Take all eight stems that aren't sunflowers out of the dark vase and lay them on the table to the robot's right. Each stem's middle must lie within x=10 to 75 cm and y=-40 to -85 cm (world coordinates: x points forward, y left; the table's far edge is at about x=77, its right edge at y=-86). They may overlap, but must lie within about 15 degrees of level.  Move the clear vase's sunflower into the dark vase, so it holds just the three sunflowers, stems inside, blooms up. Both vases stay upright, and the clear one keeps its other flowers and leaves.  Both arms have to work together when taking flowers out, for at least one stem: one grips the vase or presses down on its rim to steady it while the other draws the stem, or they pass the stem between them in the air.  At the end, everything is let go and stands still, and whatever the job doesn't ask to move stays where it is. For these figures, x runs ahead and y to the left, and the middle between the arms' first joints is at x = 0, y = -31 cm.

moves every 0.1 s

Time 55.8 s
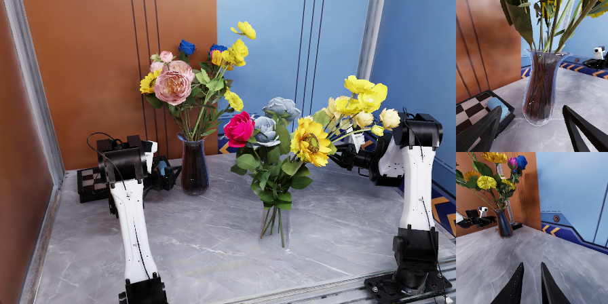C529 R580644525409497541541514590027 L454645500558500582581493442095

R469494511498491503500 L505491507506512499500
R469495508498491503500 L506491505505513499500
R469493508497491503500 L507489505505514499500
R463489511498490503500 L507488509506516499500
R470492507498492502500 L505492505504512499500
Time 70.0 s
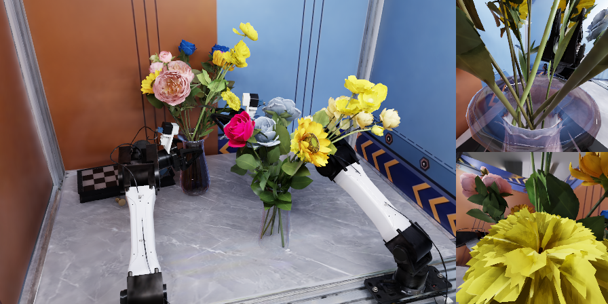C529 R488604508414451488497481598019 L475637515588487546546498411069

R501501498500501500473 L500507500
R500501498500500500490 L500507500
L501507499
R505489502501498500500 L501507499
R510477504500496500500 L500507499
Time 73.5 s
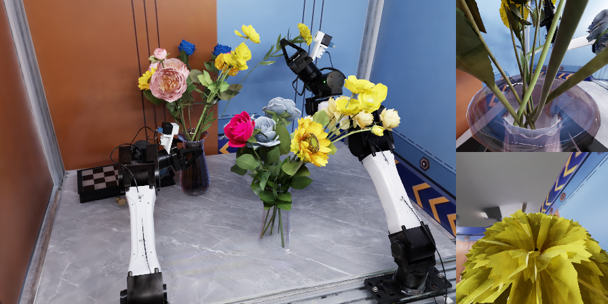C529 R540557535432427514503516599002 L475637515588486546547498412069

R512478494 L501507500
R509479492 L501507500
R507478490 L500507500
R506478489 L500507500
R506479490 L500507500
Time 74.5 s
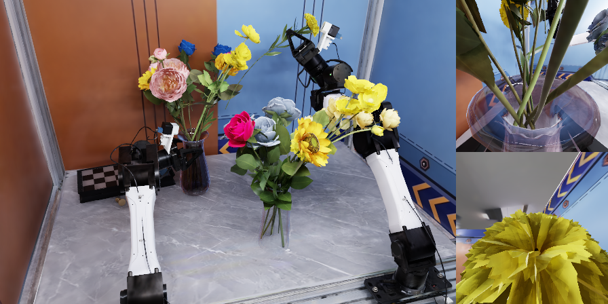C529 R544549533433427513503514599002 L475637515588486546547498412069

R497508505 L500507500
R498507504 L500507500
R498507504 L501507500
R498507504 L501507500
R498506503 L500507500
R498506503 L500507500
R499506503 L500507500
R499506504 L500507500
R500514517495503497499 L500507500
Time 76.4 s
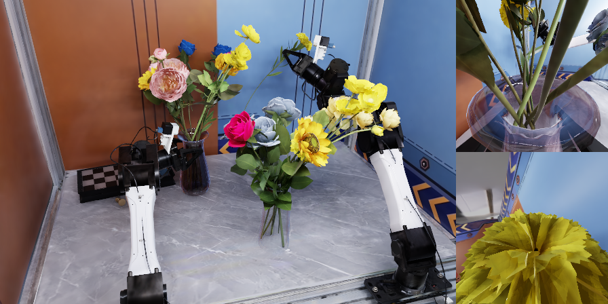C529 R546572558426454549528545585002 L475637515588486546547498412069

R508525526490511491499 L501507500
R511526526490512490499 L501507500
R513526526489513489499 L500507500
R511521521491511490499 L500507500
R514521520491512489499 L500507500
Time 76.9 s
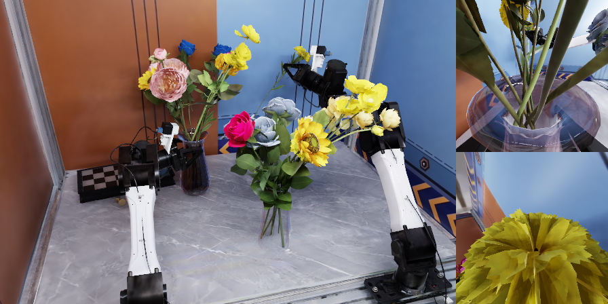C529 R549587568427475564543556571002 L475637515588486546547498412069

R516520520491513488499 L500507500
R514511515495511490499 L500507500
R516512515494511489499 L501507500
R518517515493512487499 L501507500
R515511512495510489499 L500507500
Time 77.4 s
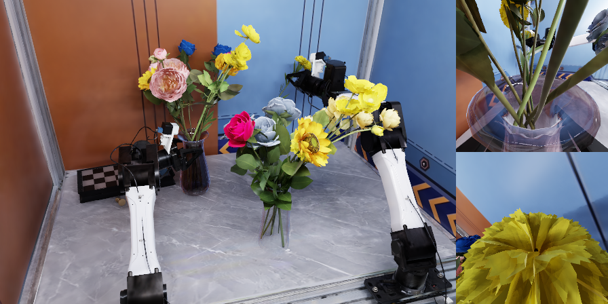C529 R554597574433496574558560556002 L475637515588486546547498412069

R518518511493510487499 L500507500
R520524511491511485499 L500507500
R524530510489512483499 L500507500
R527534509488513481499 L500507500
R529537505486512480499 L500507500
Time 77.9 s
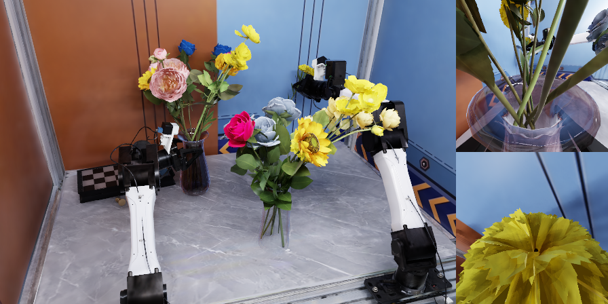C529 R561608576444520580574556538002 L475637515588486546547498412069

R531539502486512479499 L501507500
R532539498485511478499 L500507500
R533538495485511478499 L500507500
R534535492485510478499 L500507500
R535535489485509477499 L501507499
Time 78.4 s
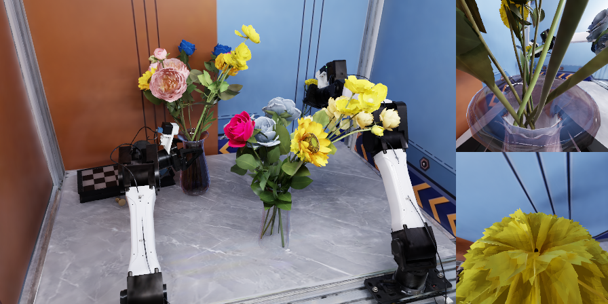C529 R573622574462550578589542516002 L475637515588486546547498412069

R537534485485508477499 L501507500
R538533483485508476499 L500507500
R528523488490505482499 L500507500
R528518487491505482499 L500507500
R530517486491504482499 L500507500
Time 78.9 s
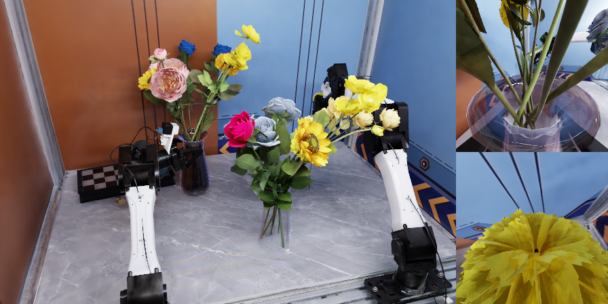C529 R584633566482571568597522502002 L475637515588486546547498412069

R524511490493503485499 L500507500
R528511487492503484499 L500507500
R531512485491504482499 L501507500
R525511488493503485499 L501507500
R528513486491503483499 L500507500
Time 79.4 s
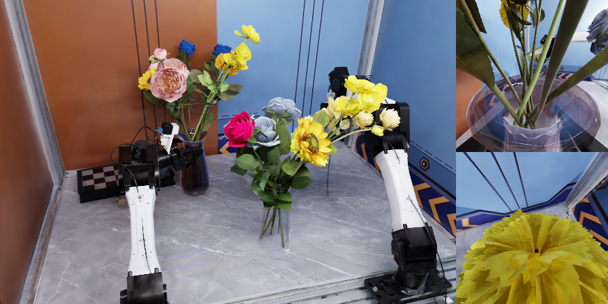C529 R593639560498581558600505496002 L475637515588486546547498412069

R531514483490503481499 L500507500
R526511487492502484499 L500507500
R530514485490502483499 L500507500
R533518483488502481499 L500507499
R527515487490502484499 L500507500
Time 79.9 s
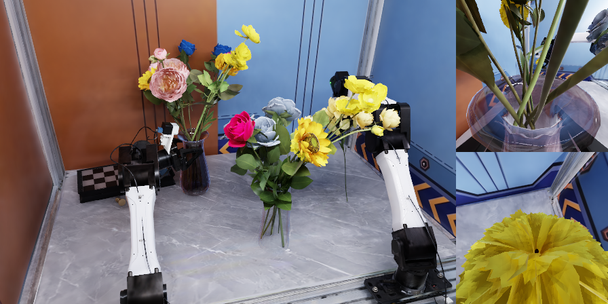C529 R603644553515588546599486494002 L475637515588486546547498412069

R529517486489502483499 L501507500
R531517484488501481499 L501507500
R534518482486501478499 L501507500
R536521481485501476499 L500507500
R534526481483501475499 L500507500
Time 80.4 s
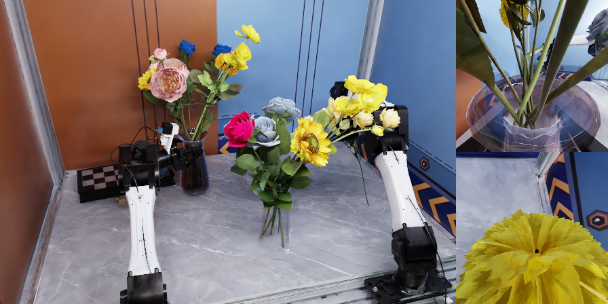C529 R613652546535589530593464496002 L475637515588486546547498412069

R531528483483500475499 L500507500
R524531486483499474499 L500507500
R518532491485498474499 L500507500
R511530496490497480499 L500507500
R506525499495497487499 L501507500
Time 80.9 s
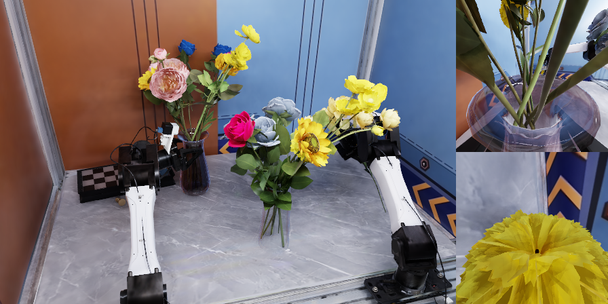C529 R621667541556582513582443505002 L475637515588486546547498412069

R501519501499497492499 L500507500
R499515505502498495499 L500507500
R498506507503498496499 L500507500
R498502509504498496499 L501507500
R498504507503498496499 L500507500
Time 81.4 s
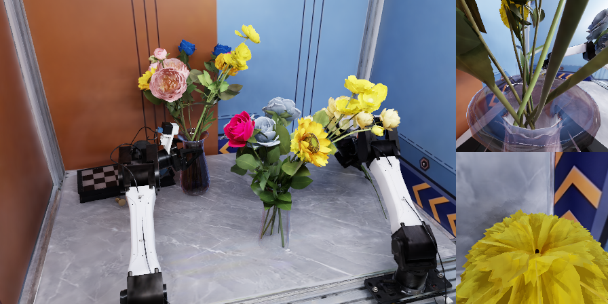C529 R622673540558580512580441506002 L475637515588486546547498412069

R498507505502498496499 L500507500
R497508503501497497499 L500507500
R497508504501497497499 L501507500
R497507504501498497499 L500507500
R497503506502498497499 L500507500
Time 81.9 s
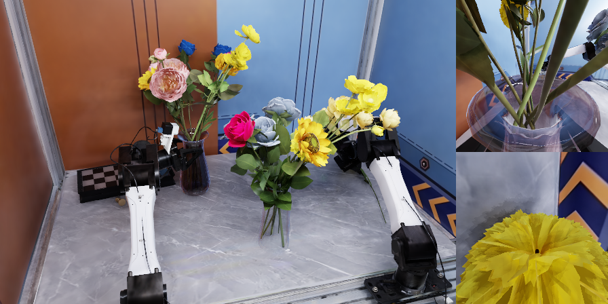C529 R622676540559580512580441506002 L475637515588486546547498412069

R497502505502498497499 L500507500
R497502504501498497499 L500507500
R497503502501498497499 L500507500
R497502502500498497499 L500507500
R497501502500498497499 L501507500
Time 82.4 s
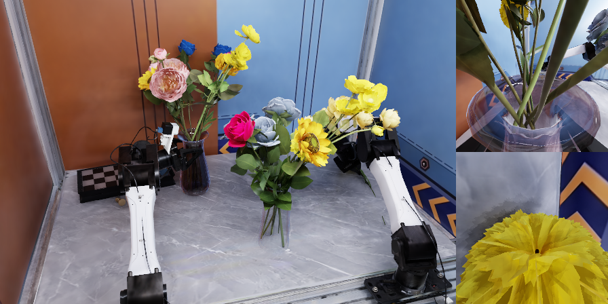C529 R622677541559580513580440506002 L475637515588486546547498412069

R498498503501498497499 L501507499
R498499503501498498499 L501507500
L500507500
L500507500
L500507500
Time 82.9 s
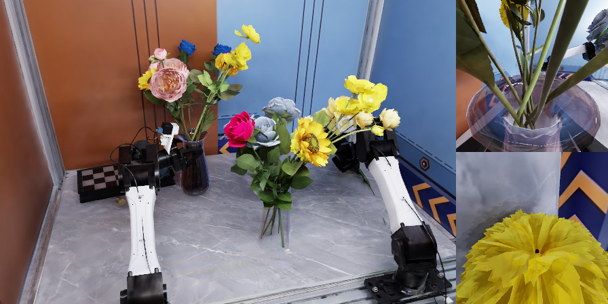C529 R621677542560578515579438507002 L475637515588486546547498412069

L500507500
L500507500
L500507500
L501507500
L501507500
R501498500 L500507500
L500507500
R500498500500501500540 L500507500
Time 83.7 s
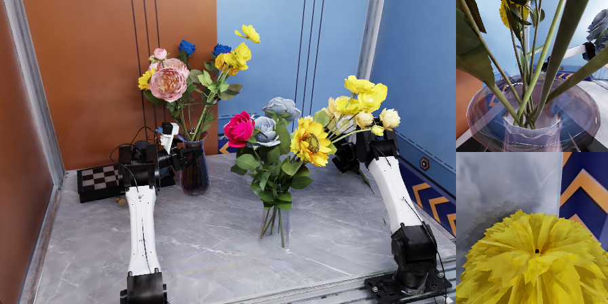C529 R622677541561578514578437507008 L475637515588486546547498412069

R500498500500501500540 L500507500
R493488497500500502540 L500507500
R484485492498500506519 L500507500
R478474491497500506512 L501507500
R473464491497501505500 L500507500
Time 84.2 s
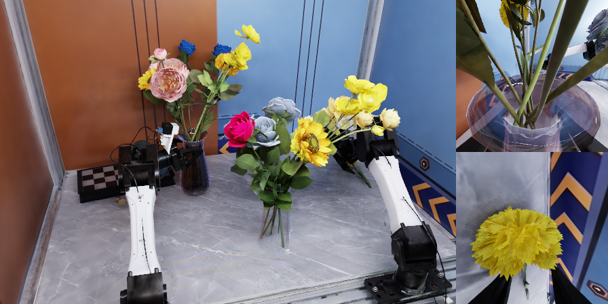C529 R620669541563577515577436507057 L475637515588486546547498412069

R473456494501500509500 L500507500
R476463491501499513500 L500507500
R477479488500497518500 L501507500
R474476495504496522500 L500507500
R467469505510494525500 L500507500
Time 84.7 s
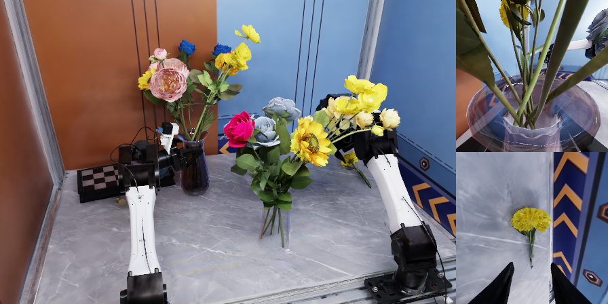C529 R611659539549585518585449508057 L475637515588486546547498412069

R460468515514493527500 L500507500
R454473519514492527500 L501507500
R451478522514491527500 L501507500
R449481523513491527500 L500507500
R445479524514490527500 L500507500
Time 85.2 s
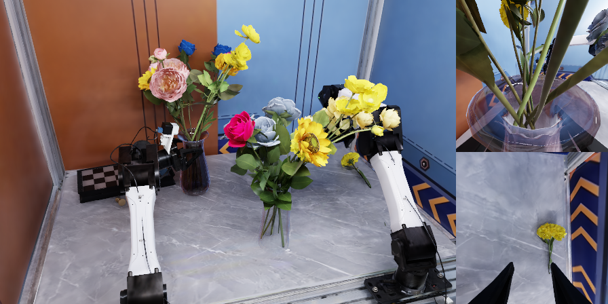C529 R598655545522593531596474510057 L475637515588486546547498412069

R456478519512492521500 L500507500
R455474521513492522500 L500507500
R453471522514492523500 L500507500
R461471519513494520500 L500507500
R457468521514493521500 L501507500
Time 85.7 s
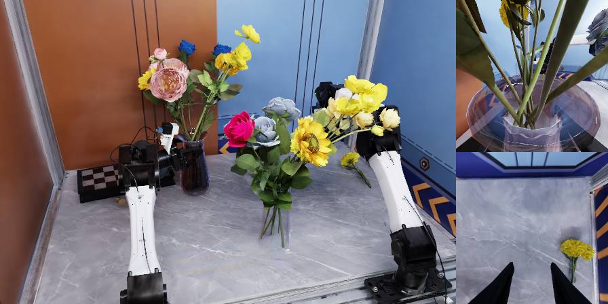C529 R585653550500592539598493516057 L475637515588486546547498412069

R453467521514493523500 L501507500
R460468518513494520500 L501507500
R456466519514493522500 L500507500
R452464520514492524500 L500507500
R460467516512493520500 L500507500
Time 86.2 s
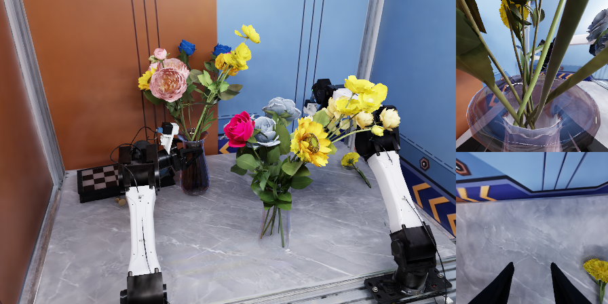C529 R573650555479586547597511523057 L475637515588486546547498412069

R456464516513492522500 L500507500
R453463516514491524500 L500507500
R461467514512493520500 L500507500
R458464512512492522500 L500507500
R454457512514491524500 L500507500
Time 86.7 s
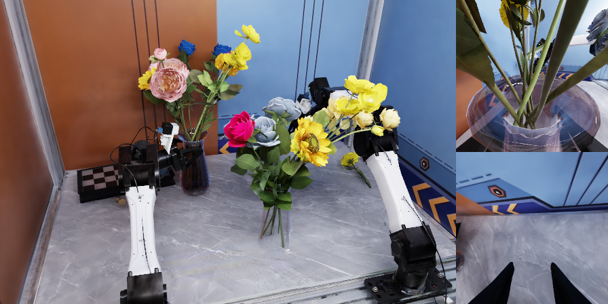C529 R561646559460575552591528531057 L475637515588486546547498412069

R449454512515489527500 L501507500
R446451509516487528500 L501507500
R445443507517486530500 L500507500
R446440504518486530500 L500507500
R448435500518486530500 L500507500
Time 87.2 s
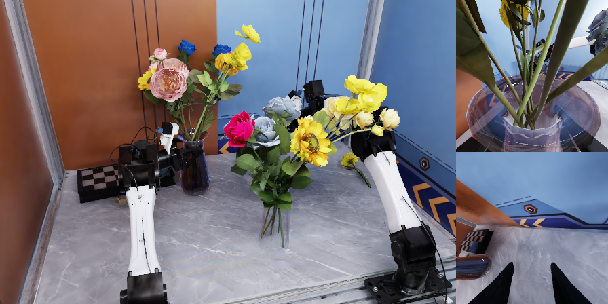C529 R545642562436556553577548543057 L475637515588486546547498412069

R449430498519485530500 L500507500
R462435497517488524500 L500507500
R464433494517488523500 L500507500
R464435490516487524500 L501507500
R461432485517486526500 L501507500
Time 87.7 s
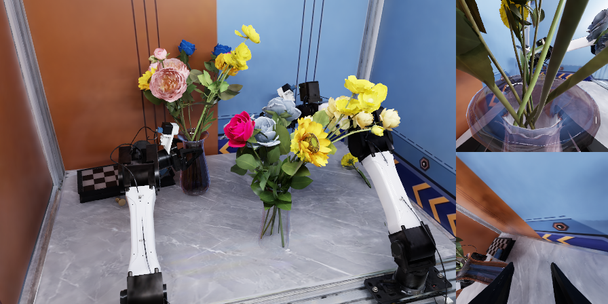C529 R532631562419531550558559556057 L475637515588486546547498412069

R458429481518484527500 L501507500
R459429476518483528500 L500507500
R461427473519483528500 L500507500
R465434470518483527500 L500507500
R468442467517483526500 L500507500
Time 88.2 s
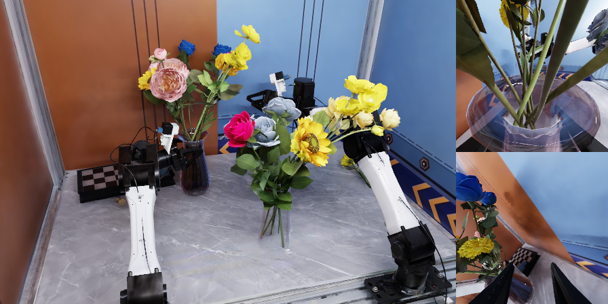C529 R518611555408497540530562573057 L475637515588486546547498412069

R471451464516483525500 L500507500
R473461463514483524500 L500507500
R477467460513483524500 L501507500
R480466457514483524500 L501507500
R488469466512488519500 L500507500
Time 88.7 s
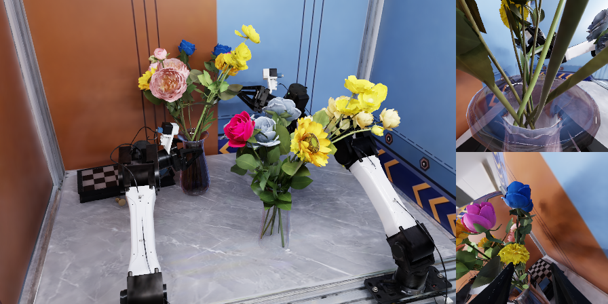C529 R507600544408468522500556583057 L475637515588486546547498412069

R496473476510492513500 L500507500
R502480486507495507500 L500507500
R503487492506497505500 L500507500
R502493495504498503500 L500507500
R501497497503498502500 L500507500
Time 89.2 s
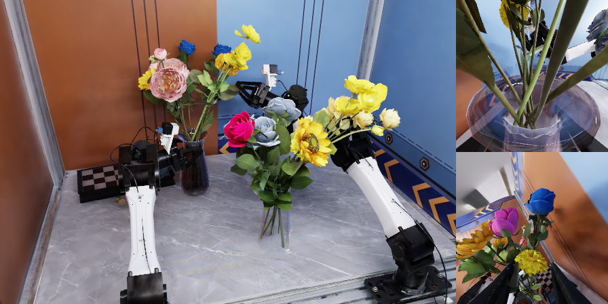C529 R506593539410459515492550586057 L475637515588486546547498412069

L501507500
R500502499 L501507500
R499503499 L500507500
L500507500
L500507500
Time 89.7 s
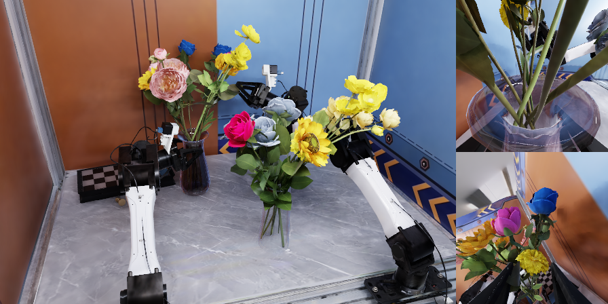C529 R506593539410458513490549587057 L475637515588486546547498412069

L500507500
L500507500
R501508495508499497469 L500507500
R502515489515498494469 L501507500
R500521483522497492482 L500507500
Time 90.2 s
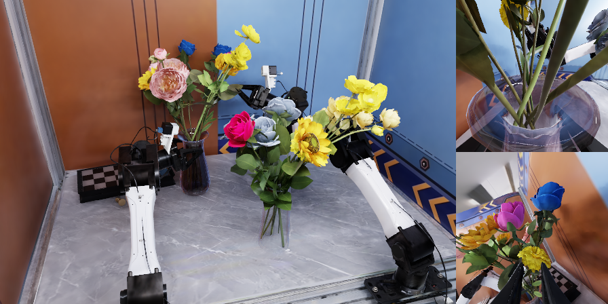C529 R505595536409460508489543590027 L475637515588486546547498412069

R499525480526497492500 L501507500
R497528478528497492500 L500507500
R495530477528497492500 L500507500
R490529475528497492500 L500507500
R486527472529496493500 L501507500
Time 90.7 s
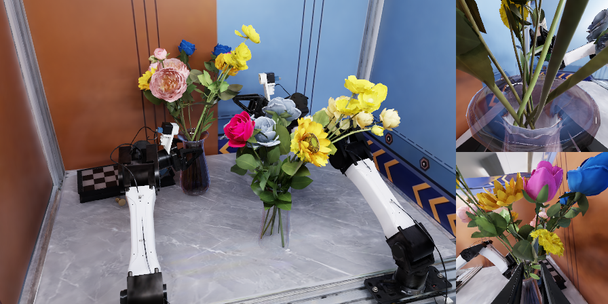C529 R504602528406468491487513598027 L475637515588486546547498412069

R483523473528495495500 L501507500
R481520473525495496500 L500507500
R481518476521495497500 L500507500
R486512483515497498500 L500507500
R490509488512498499500 L500507500
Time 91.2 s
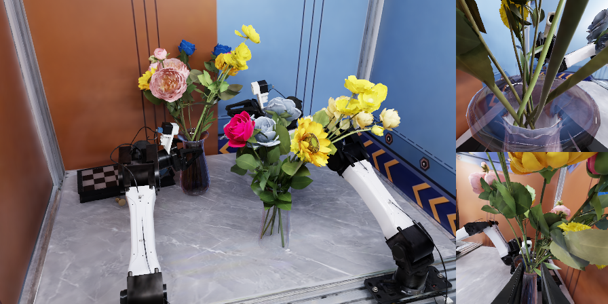C529 R499607519406476477480486597027 L475637515588486546547498412069

R492508491510498499500 L500507500
R491508492508498499500 L501507500
R490508492507498499500 L501507500
R490507491506498499500 L500507500
R490506492506498499500 L500507500
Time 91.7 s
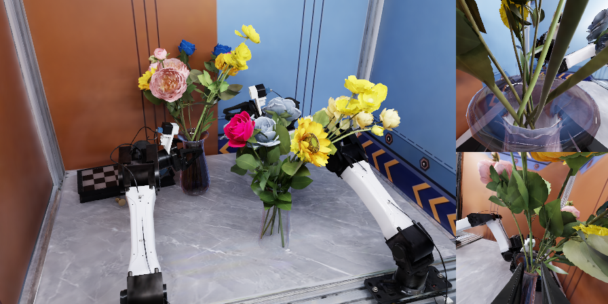C529 R497609516406479472478476594027 L475637515588486546547498412069

R491506493506498499500 L500507500
R492505495504499499500 L500507500
R494505497 L500507500
R495504499 L501507500
R495503499 L501507500
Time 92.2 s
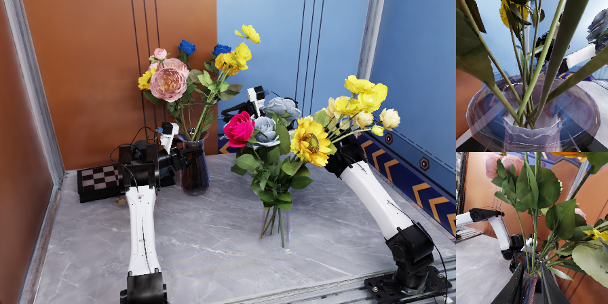C529 R496609514407480470477469592027 L475637515588486546547498412069

R495503500 L500507500
R496503500 L500507500
R496503500 L500507500
R498502500 L500507500
L500507500
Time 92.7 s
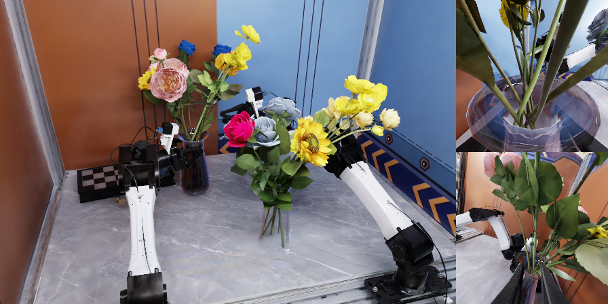C529 R495610514407481470476471593027 L475637515588486546547498412069

L500507500
L501507500
L500507500
R500498500 L500507500
R500497500 L500507500
R501497500 L501507500
R500497500 L501507500
R500497500 L500507500
R500496500 L500507500
R501496500 L500507500
R493489497501500503500 L500507500
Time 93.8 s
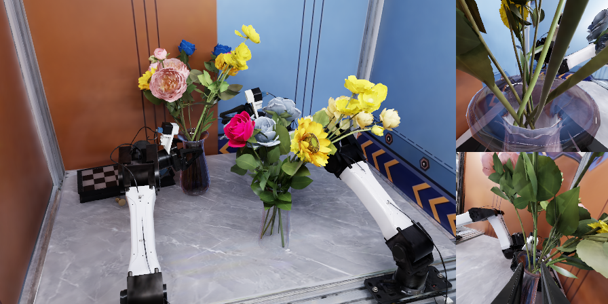C529 R494611514406481470476473593027 L475637515588486546547498412069

R486482493502499504500 L500507500
R478481492501499505500 L500507500
R473489493499500504500 L501507500
R478504499496501501500 L500507500
R480515505494502499500 L500507500
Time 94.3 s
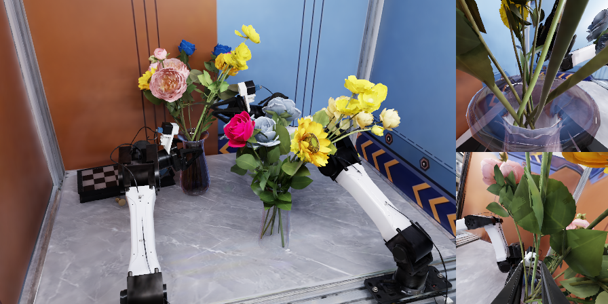C529 R487603509408476468476468592027 L475637515588486546547498412069

R483515508494503498500 L500507500
R484511507495503499500 L501507500
R487508505497502499500 L501507500
R487507502498502500500 L500507500
R488508502 L500507500
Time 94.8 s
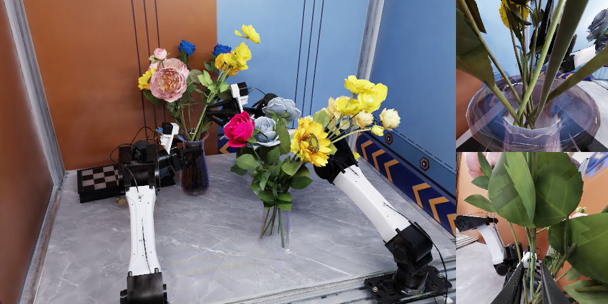C529 R482604510407476471479472594027 L475637515588486546547498412069

R489509503 L500507500
R489509502498501500500 L500507500
R489508502 L500507500
R491509502 L500507500
R494509502 L501507500
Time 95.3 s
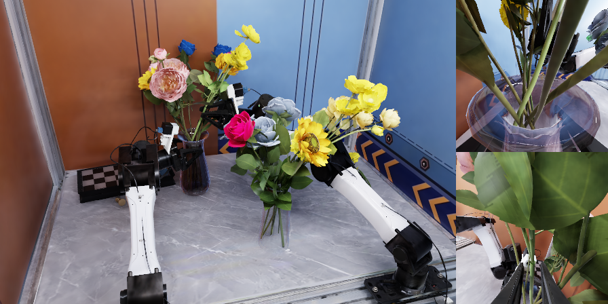C529 R479605510407475473479473594027 L475637515588486546547498412069

R496509503 L501507500
R498508503 L501507500
R498508503 L500507500
R498508502 L500507500
R498507502 L500507500
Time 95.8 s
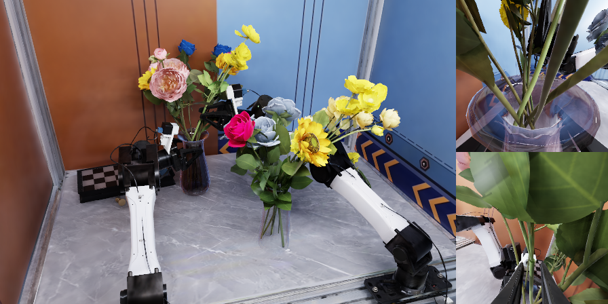C529 R478606510407475473480474594027 L475637515587486546547498412069

R499505501 L500507500
R500502501 L500507499
L500507499
L501507499
L501507499
L501507499
L500507500
R500499500499500499474 L500507499
